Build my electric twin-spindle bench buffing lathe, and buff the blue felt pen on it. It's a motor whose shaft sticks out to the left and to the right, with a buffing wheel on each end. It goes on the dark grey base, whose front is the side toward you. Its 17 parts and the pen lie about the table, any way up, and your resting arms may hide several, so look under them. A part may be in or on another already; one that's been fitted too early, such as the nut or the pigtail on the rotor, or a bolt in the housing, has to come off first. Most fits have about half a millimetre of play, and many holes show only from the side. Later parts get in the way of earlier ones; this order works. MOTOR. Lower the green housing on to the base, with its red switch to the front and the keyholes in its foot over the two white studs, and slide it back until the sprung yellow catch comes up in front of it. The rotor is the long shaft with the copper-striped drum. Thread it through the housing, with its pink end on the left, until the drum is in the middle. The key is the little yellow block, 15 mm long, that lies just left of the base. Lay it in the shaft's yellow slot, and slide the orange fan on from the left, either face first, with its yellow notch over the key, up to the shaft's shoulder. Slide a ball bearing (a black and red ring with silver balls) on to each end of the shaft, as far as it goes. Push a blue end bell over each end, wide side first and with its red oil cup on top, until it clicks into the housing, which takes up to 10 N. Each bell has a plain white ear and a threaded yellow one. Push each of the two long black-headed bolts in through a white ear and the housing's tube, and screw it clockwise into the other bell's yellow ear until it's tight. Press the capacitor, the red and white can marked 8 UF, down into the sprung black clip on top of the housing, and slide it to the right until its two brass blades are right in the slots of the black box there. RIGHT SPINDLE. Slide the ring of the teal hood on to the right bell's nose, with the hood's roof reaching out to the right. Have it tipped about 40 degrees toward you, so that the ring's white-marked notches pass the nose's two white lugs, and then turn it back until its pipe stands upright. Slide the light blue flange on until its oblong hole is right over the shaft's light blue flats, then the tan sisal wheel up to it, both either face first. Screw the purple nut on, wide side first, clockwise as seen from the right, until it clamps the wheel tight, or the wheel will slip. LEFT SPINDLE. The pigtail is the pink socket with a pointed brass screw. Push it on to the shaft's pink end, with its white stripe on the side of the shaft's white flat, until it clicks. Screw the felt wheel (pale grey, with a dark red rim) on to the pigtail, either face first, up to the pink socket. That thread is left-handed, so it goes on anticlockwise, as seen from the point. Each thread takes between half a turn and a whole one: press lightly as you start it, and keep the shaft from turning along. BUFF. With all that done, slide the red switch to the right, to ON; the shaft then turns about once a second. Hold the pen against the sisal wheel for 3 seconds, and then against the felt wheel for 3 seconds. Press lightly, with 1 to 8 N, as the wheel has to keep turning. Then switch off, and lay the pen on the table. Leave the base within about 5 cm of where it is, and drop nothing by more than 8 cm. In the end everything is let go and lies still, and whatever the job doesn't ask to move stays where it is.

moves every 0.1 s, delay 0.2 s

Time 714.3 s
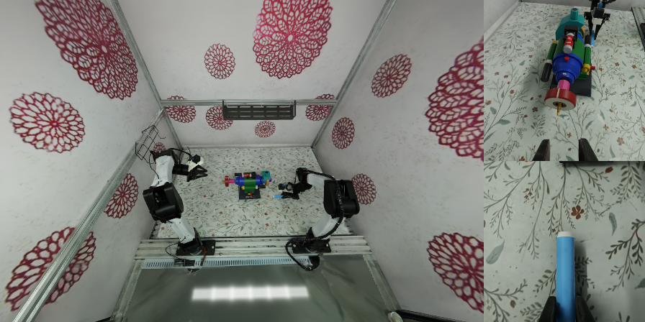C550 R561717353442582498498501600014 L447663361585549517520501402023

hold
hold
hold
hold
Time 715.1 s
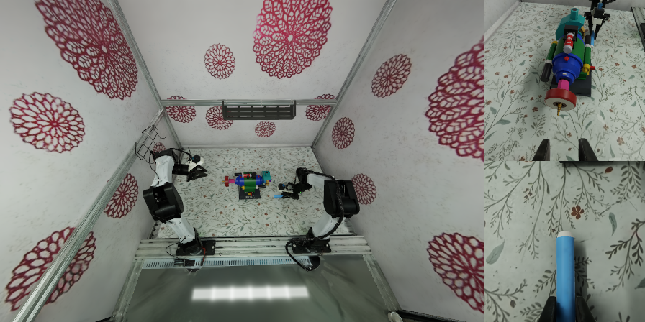C550 R561717353442582498498501600014 L447663361585549517520501402023

hold
hold
L508492504493489500500
L515485507487478500500
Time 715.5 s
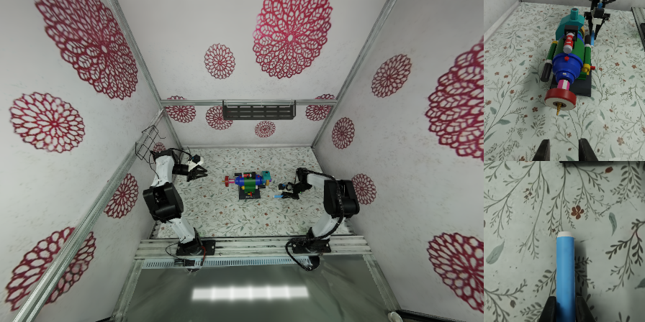C550 R561717353442582498498501600014 L447663361585549517520501402023

L526472507492470504500
L531462513503466509500
L529467522510460511500
L523475533513453510500
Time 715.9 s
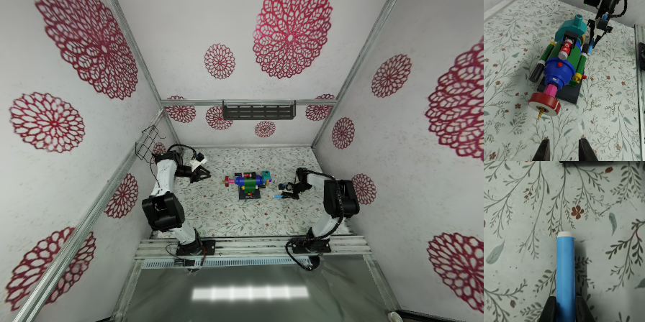C550 R561717353442582498498501600014 L457657353581555523539482410023

L527490539514449506500
L534494542517445502500
L545500538520447497500
L553500536523449493500
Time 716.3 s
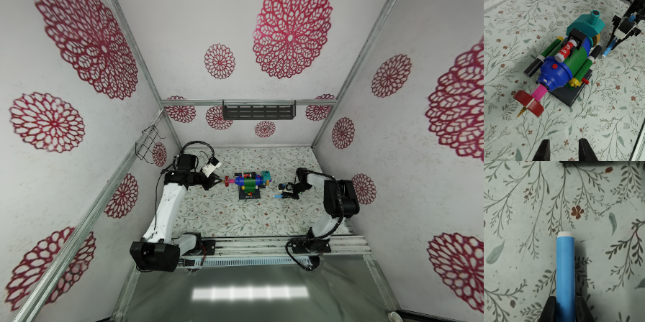C550 R561717353442582498498501600014 L471661345559569542566488426023

L554507536523452489500
L554511535523455485500
L549520534522458483500
L546527531521462482500
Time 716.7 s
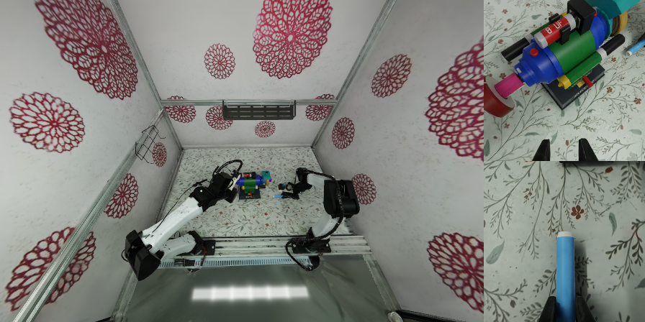C550 R561717353442582498498501600014 L489679341535575557585501447023

L545528528520468482500
L547528524519473482500
L545516522518479482500
L541507520517483482500
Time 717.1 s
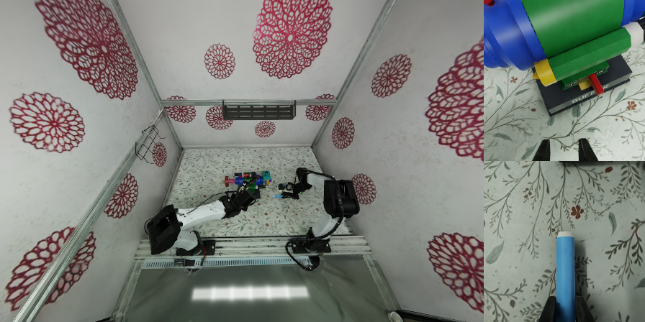C550 R561717353442582498498501600014 L498702341513575565595510470023

L534488522517487481500
L531475523517490480500
L530468523517493480500
L529469522516495481500
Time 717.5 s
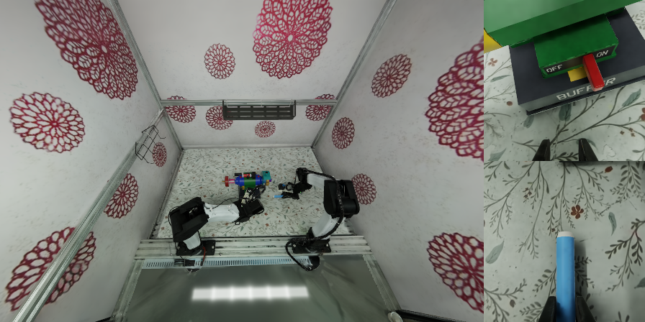C550 R561717353442582498498501600014 L501712340505574568597513479023

L528471521515496482500
L527471520514496483500
L525474518513496484500
L523478515511497486500
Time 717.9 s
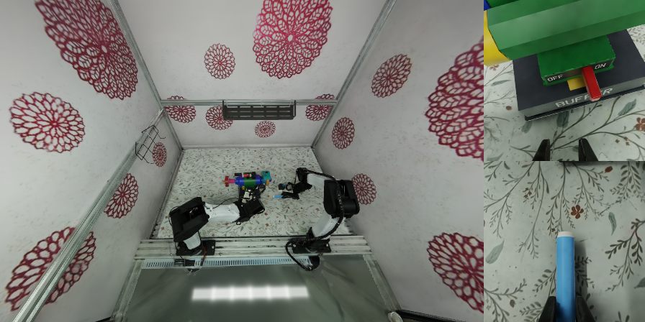C550 R561717353442582498498501600014 L503709342506570571598510482023

L519484512509498488500
L516488509506499490500
L514489507505500491500
L512491505503501492500
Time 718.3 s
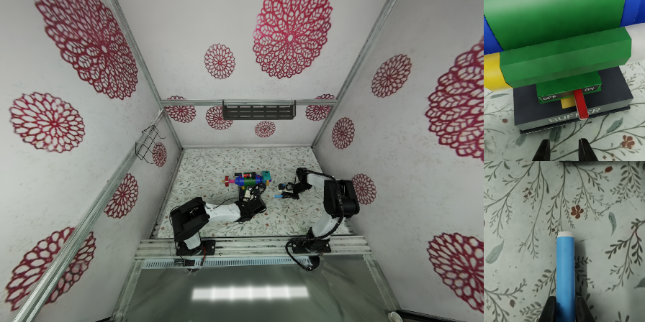C550 R561717353442582498498501600014 L506706345508565576599506485023

L509494504502501494500
L506496502501501496500
L503498501
hold
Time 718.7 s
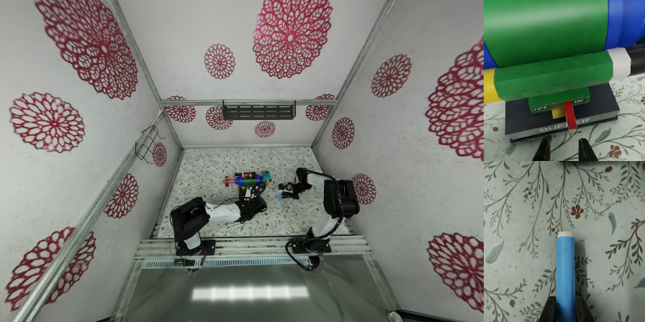C550 R561717353442582498498501600014 L508704346512562578599500485023

hold
L500501498
L500502498
L500501498
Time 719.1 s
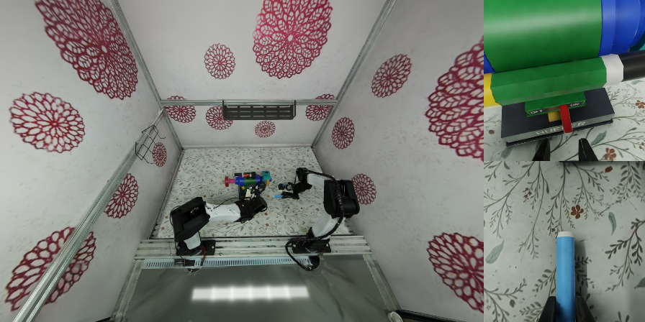C550 R561717353442582498498501600014 L509704346512561578599499485023

L499502499
L499501499
L499501499
hold
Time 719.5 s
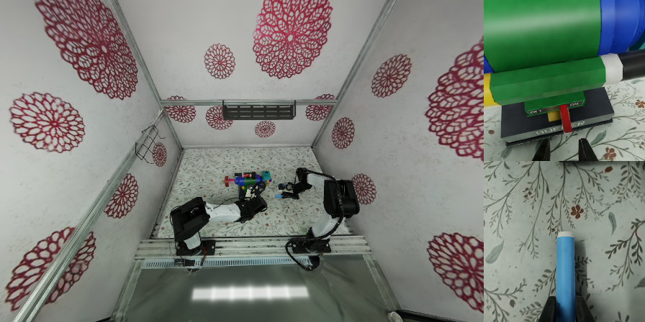C550 R561717353442582498498501600014 L509704346513561578599499484023

hold
hold
hold
hold
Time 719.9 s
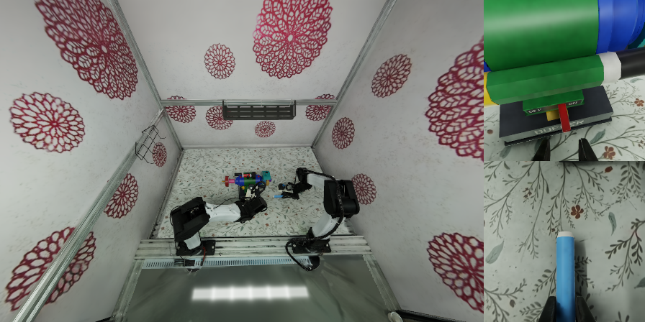C550 R561717353442582498498501600014 L509704346513562578599499484023

hold
hold
hold
hold
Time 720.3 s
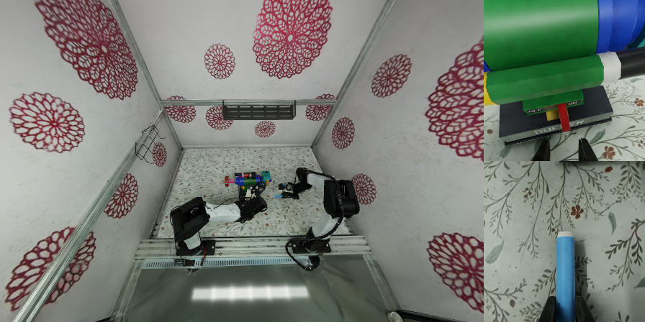C550 R561717353442582498498501600014 L509704346513562578599499484023

hold
hold
hold
hold
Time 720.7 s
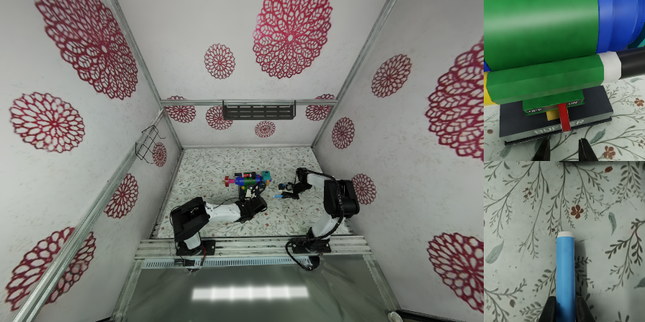C550 R561717353442582498498501600014 L509704346513562577599499484023

hold
hold
hold
hold
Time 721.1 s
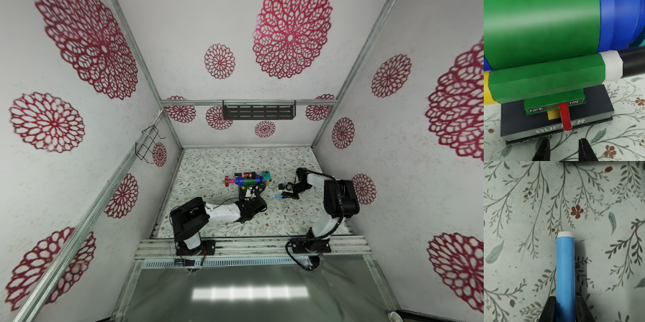C550 R561717353442582498498501600014 L509704346513562577599499484023

hold
hold
hold
L502505508
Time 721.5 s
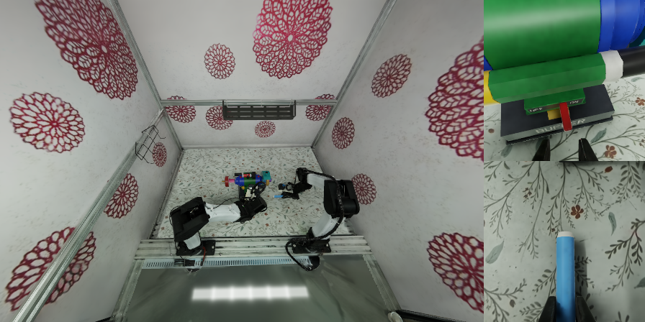C550 R561717353442582498498501600014 L509704346513562577599499484023

L503510517501501500500
L502513520
L502517520
L498514512
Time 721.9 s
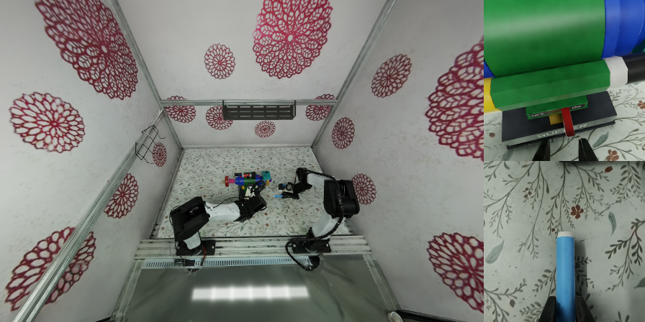C550 R561717353442582498498501600014 L508705349513561578599499485023

L493512508
L487512507499499500500
L480512507
L481512507499497502500
